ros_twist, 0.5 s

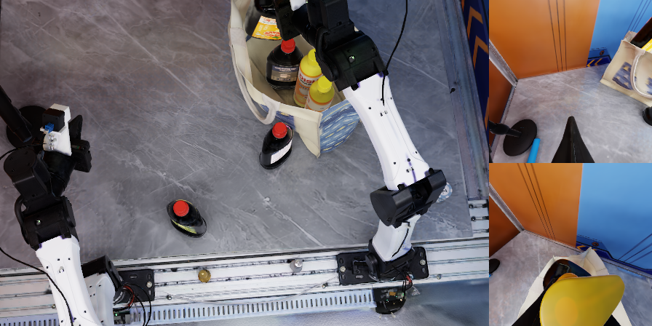R 477 -107 385, 81 34 -49, 38 -92 -1, 34. L 304 306 258, 90 -29 -33, -30 -95 1, 0. Camera -112 13 1376, 27 -2 -96, -8 -100 0

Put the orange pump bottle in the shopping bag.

right_twist: {linear: {x: 0.045, y: 0.016, z: -0.134}, angular: {x: -0.11, y: 0.26, z: -0.02}}
right_gripper: {position: 0.000}
left_twist: {linear: {x: 0.000, y: 0.000, z: 0.000}, angular: {x: 0.00, y: 0.00, z: 0.00}}
left_gripper: {position: 0.000}
